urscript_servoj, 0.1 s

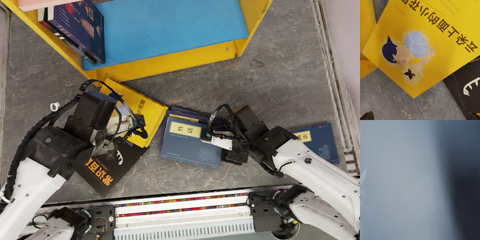R joints 30 80 34 -32 -12 -42, 188 -155 17, 7 28 -96, 95 -30 -2, 70. L joints -32 77 60 -54 -15 54, 267 190 144, 39 6 -92, -91 -10 -39, 85. Camera 142 -7 756, 18 -1 -98, -9 -100 0
servoj([0.5210, 1.3970, 0.5852, -0.5521, -0.2085, -0.7324]) # right
rq_move(61) # right
servoj([-0.5541, 1.3360, 1.0392, -0.9435, -0.2683, 0.9402]) # left
rq_move(20) # left

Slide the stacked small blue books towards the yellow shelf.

servoj([0.5160, 1.3871, 0.5855, -0.5441, -0.2111, -0.7404]) # right
rq_move(19) # left
